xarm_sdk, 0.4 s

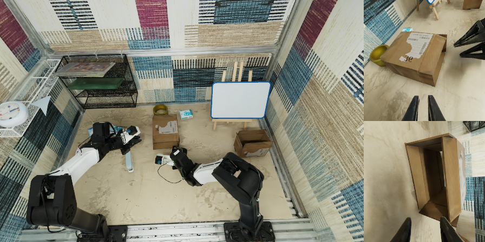R 361 3 57, 82 32 -48, 54 -13 83, 40. L 381 173 148, 49 -70 -51, -87 -42 -25, 11. Camera -108 -48 901, 62 1 -79, -2 -100 -3
right.set_servo_cartesian([361.0, 3.0, 56.8, 119.9, -16.2, 102.1])
right.set_gripper_position(367)
left.set_servo_cartesian([381.1, 173.2, 148.2, -154.1, -55.1, -85.9])
left.set_gripper_position(96)

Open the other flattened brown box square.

right.set_servo_cartesian([374.9, 29.0, 86.8, 102.2, -6.9, 95.9])
right.set_gripper_position(461)
left.set_servo_cartesian([389.1, 211.9, 173.5, -170.2, -67.0, -77.9])
left.set_gripper_position(13)
